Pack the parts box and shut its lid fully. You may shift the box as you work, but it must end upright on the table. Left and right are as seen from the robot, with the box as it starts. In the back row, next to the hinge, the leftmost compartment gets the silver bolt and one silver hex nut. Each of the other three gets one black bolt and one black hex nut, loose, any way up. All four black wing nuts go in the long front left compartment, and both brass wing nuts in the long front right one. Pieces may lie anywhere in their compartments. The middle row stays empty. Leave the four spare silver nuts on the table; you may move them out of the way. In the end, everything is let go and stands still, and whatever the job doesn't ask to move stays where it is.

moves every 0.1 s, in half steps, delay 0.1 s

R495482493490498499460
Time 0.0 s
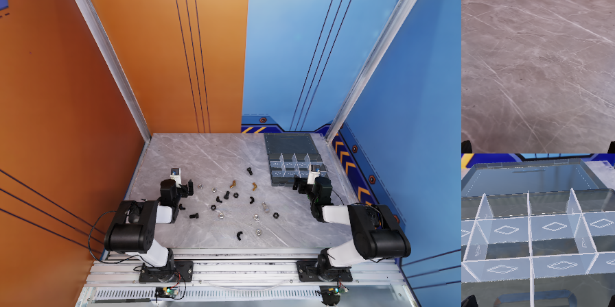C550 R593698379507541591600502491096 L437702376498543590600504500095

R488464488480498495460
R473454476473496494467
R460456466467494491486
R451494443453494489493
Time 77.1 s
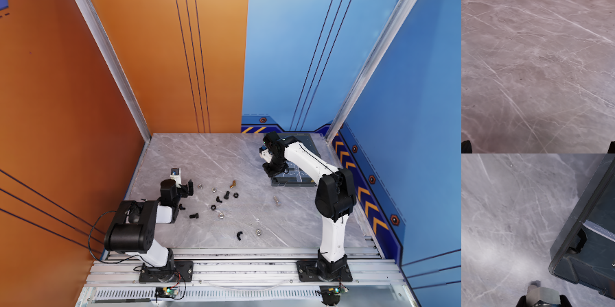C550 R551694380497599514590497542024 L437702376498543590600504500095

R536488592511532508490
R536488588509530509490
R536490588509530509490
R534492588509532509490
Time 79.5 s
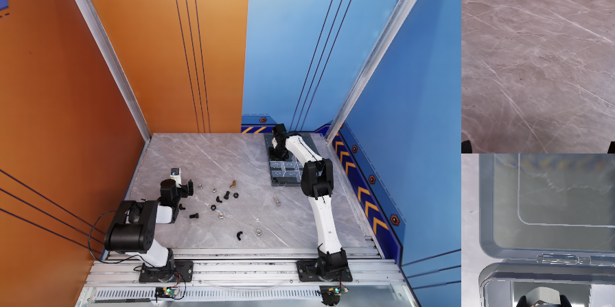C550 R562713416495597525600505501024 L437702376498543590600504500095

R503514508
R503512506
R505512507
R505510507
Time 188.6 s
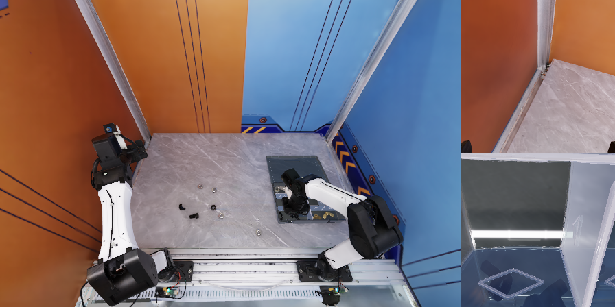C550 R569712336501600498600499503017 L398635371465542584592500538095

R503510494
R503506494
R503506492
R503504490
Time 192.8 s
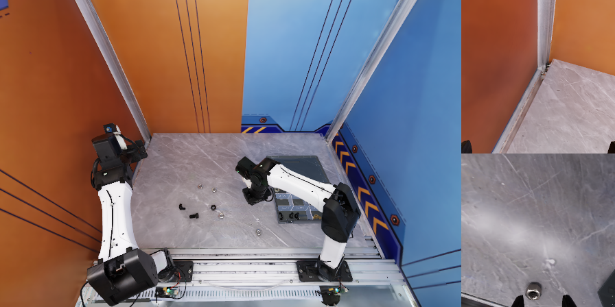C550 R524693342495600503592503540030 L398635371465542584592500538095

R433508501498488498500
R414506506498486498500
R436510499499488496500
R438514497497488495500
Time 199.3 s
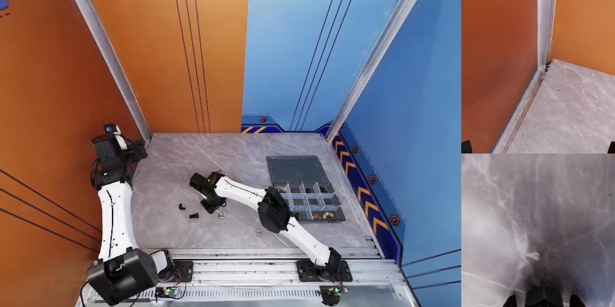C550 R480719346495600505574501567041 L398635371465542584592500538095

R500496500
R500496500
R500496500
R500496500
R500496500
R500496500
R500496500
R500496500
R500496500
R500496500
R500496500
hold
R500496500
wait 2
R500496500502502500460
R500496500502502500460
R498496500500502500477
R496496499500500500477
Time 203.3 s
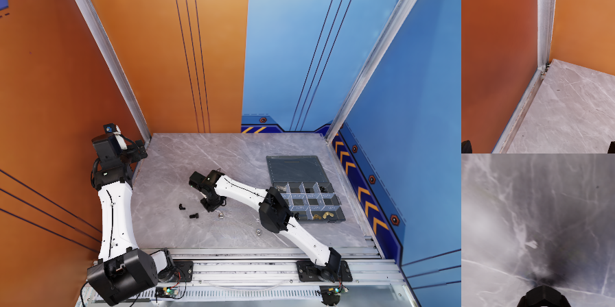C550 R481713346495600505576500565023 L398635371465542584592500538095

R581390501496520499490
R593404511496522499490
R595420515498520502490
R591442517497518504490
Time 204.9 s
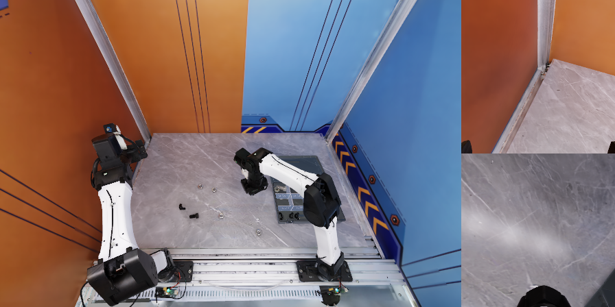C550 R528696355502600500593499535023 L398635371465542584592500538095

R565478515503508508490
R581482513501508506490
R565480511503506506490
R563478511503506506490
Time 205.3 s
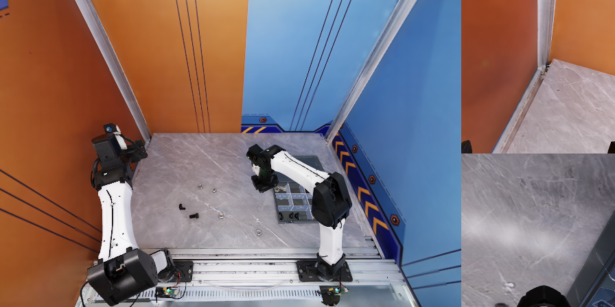C550 R539696358501600499596499529023 L398635371465542584592500538095

R565478511505506507490
R579482513503508505490
R563482509503508505490
R565482511503508505490
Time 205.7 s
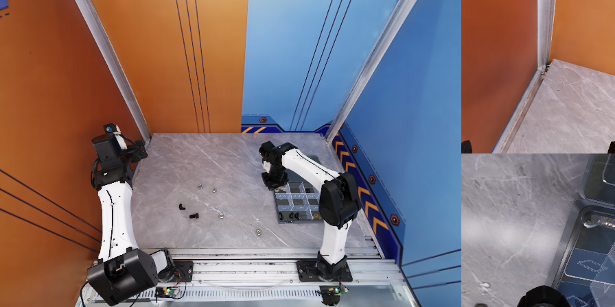C550 R550695361501600499597499522023 L398635371465542584592500538095

R568482507503506505490
R580482509503508505490
R566482505503506505490
R566484507503506505490
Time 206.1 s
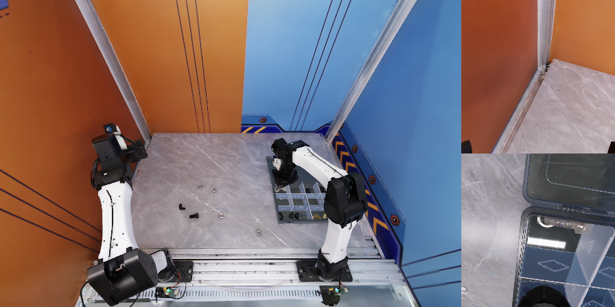C550 R562695364501600498599499515023 L398635371465542584592500538095

R568488505504506503490
R578490507502508502490
R576500506502510502490
R568512505504508503490
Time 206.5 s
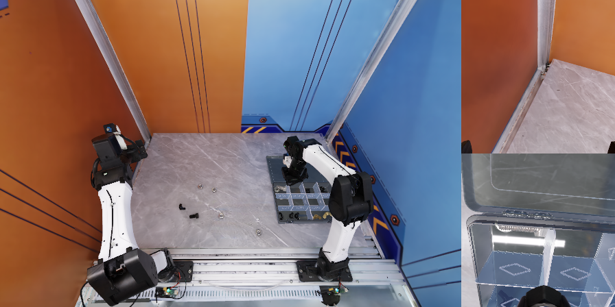C550 R573696367501600497600499509023 L398635371465542584592500538095

R544530502502506502490
R528544500502504502490
R514546502
R506552501
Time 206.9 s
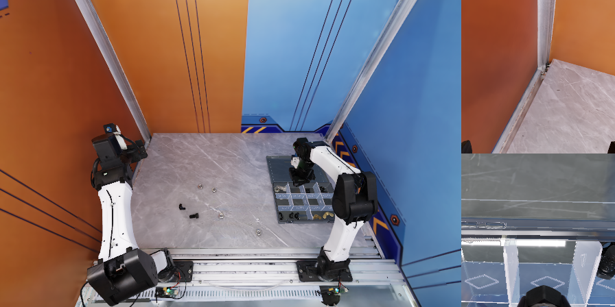C550 R580700367501600497600500503023 L398635371465542584592500538095

R504552501
R504552503
R504548501
R504542501
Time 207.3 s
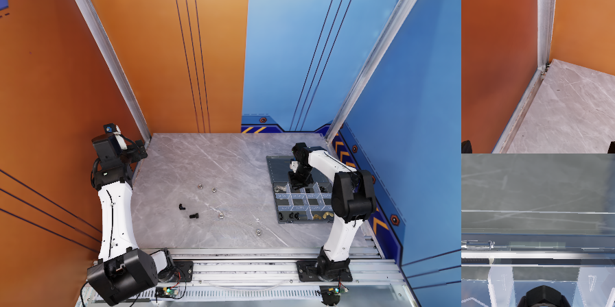C550 R581708367500600497600500503023 L398635371465542584592500538095

R504536499
R504524499
R505522497
R505522495
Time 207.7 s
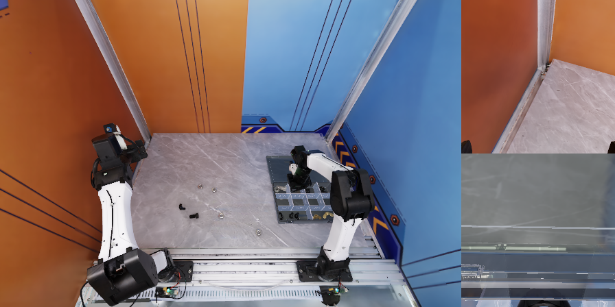C550 R580712368500600498600500503023 L398635371465542584592500538095

R505526491
R506528489
R506526489
R505520493
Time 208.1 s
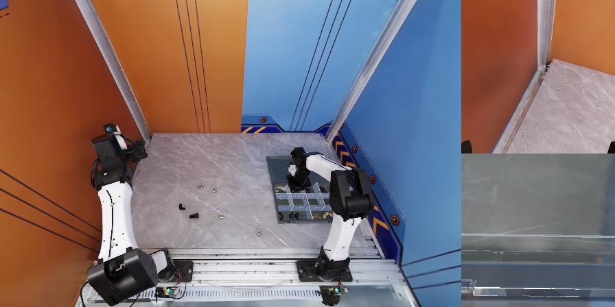C550 R580715367500600498600500503023 L398635371465542584592500538095

R505514493
R505510493
R505508491
R506508489
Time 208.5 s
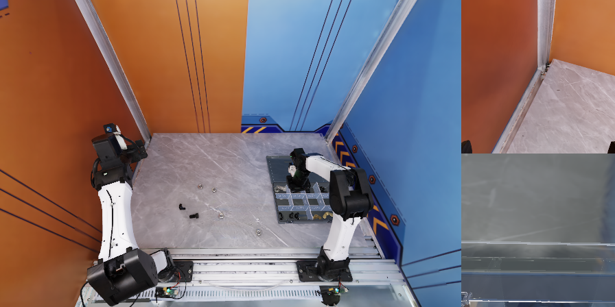C550 R580716368500600499600500503023 L398635371465542584592500538095

R506508489
R503504490
hold
hold
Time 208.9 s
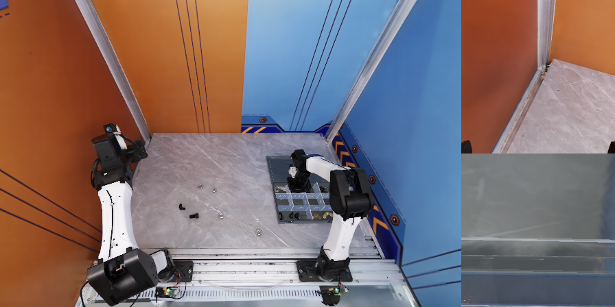C550 R581717366500600498600500504023 L398635371465542584592500538095

hold
hold
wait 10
R500498502502500500514
R500498500500500500511
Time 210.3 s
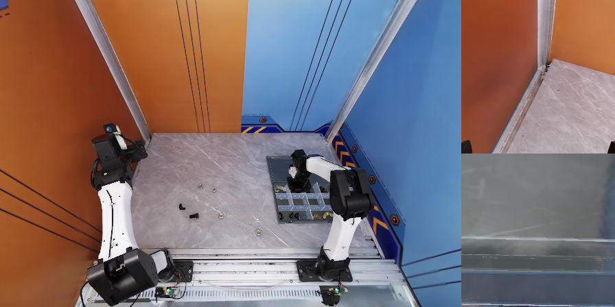C550 R581717366500600498600500504023 L398635371465542584592500538095

R500500500500500500509
hold
hold
hold
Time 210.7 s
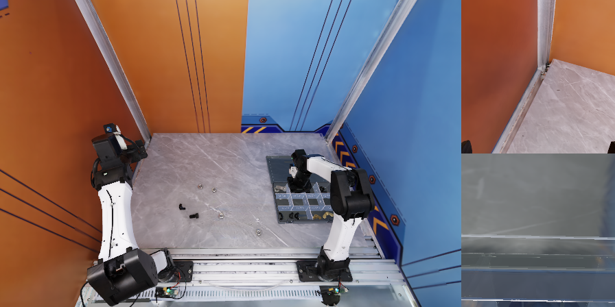C550 R582717366500600498600500504034 L398635371465542584592500538095

R498456500
R500410500
R494386501502492500500
R490382501504484503500
R478414485497478504500
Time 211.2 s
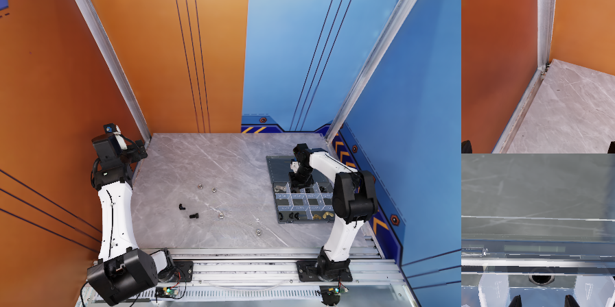C550 R581705368500600501600500505034 L398635371465542584592500538095

R467442473491476505500
R440464467491470505500
R422472467493466507500
R431476476497472506500
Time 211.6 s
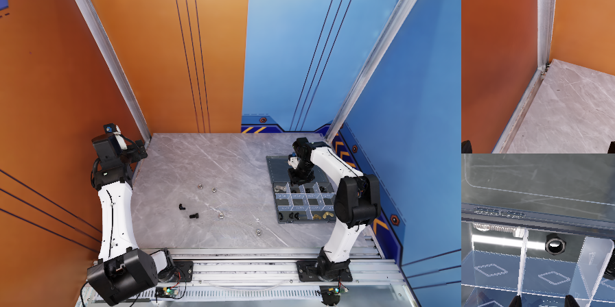C550 R576697365498600499599503516034 L398635371465542584592500538095

R430478482501472508500
R428482484503472508500
R418484483505468509500
R408486479505466509500
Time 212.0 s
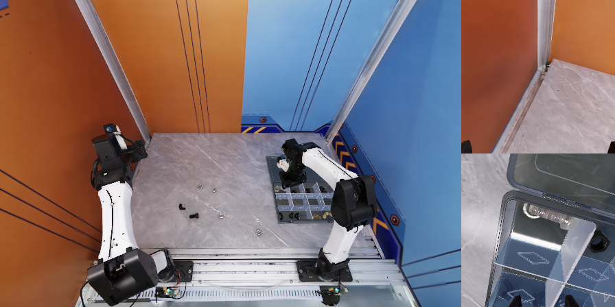C550 R565695361495600497595506531034 L398635371465542584592500538095

R408488481507466511500
R409490485507468511500
R407490487509468511500
R405490489509468511500
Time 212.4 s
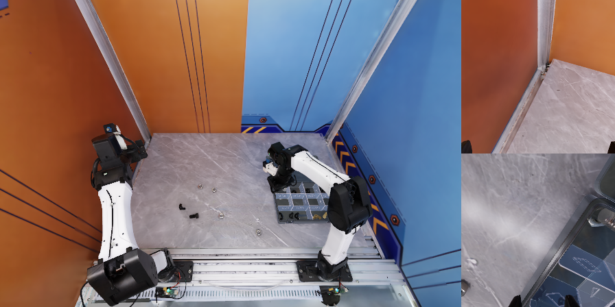C550 R551695357492600497588509548034 L398635371465542584592500538095

R404490491509468511500
R402492492509468511500
R402500490507466511500
R402508490505466511500
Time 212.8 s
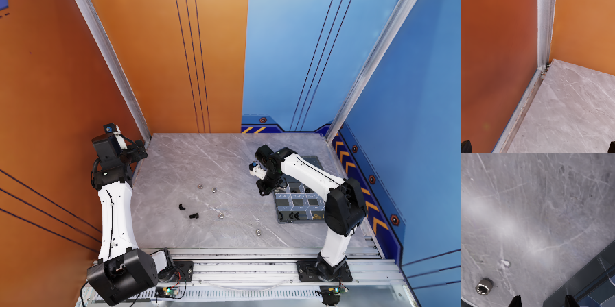C550 R537693353487599499578511562034 L398635371465542584592500538095

R403512489505466509500
R403510489505468509500
R401508488507468509500
R399508488507466511500
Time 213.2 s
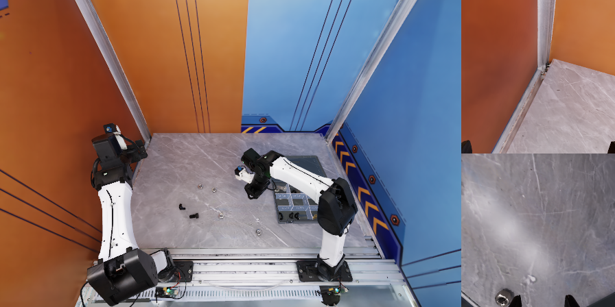C550 R523693349483599499565512575034 L398635371465542584592500538095

R399510488507466509500
R401512488507466509500
R399512486509466509500
R399512484509466509500
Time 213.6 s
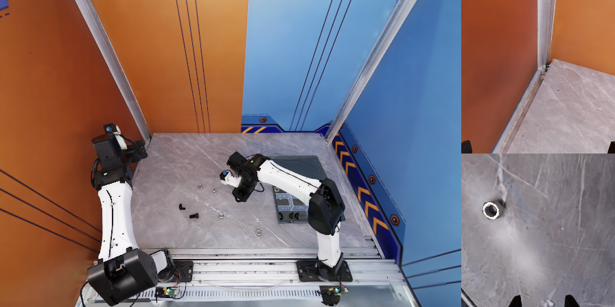C550 R509693346479598499551511585034 L398635371465542584592500538095

R399510484509466509500
R399512486509466509500
R399514484509466509500
R402516482509468509500
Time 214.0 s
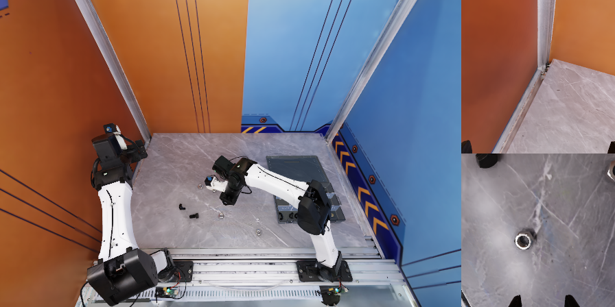C550 R494692343475597500535509593034 L398635371465542584592500538095

R400520480509466509500
R400522480509466509500
R400526480509466507500
R406536481509466507500
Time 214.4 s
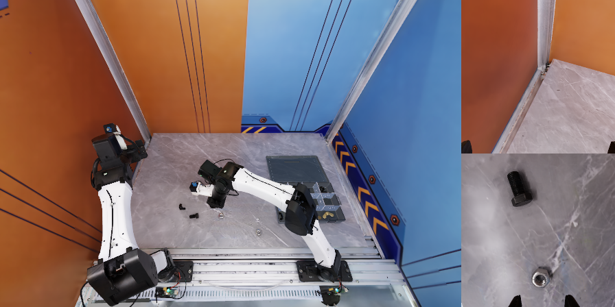C550 R479693340470595501519505598034 L398635371465542584592500538095

R418542481507470505500
R432546482506472503500
R441542488506476503500
R459534492504484503500
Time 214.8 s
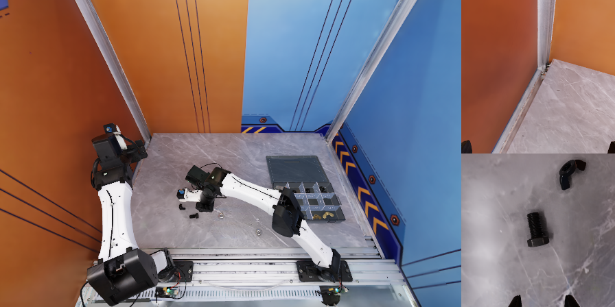C550 R467696337466594501504501600034 L398635371465542584592500538095

R469536492504486501500
R471536494504488501500
R468540496504488503500
R468542496504488503500
